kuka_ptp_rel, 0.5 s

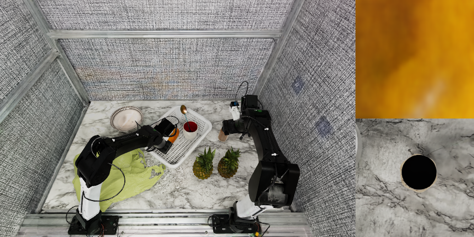R joints -7 90 81 -55 -8 -14, 377 -329 181, 44 7 -90, 14 -99 0, 85. L joints -41 117 85 -38 -12 -6, 368 27 47, 39 -5 -92, -51 -84 -17, 61. Camera -125 -58 868, 64 0 -77, -1 -100 0

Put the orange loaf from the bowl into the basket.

R: PTP_REL {A1 0.02, A2 0.19, A3 -0.30, A4 0.77, A5 0.00, A6 0.10}
R: GRIP(84.6)
L: PTP_REL {A1 0.00, A2 0.08, A3 0.10, A4 0.18, A5 -0.22, A6 0.14}
L: GRIP(28.4)
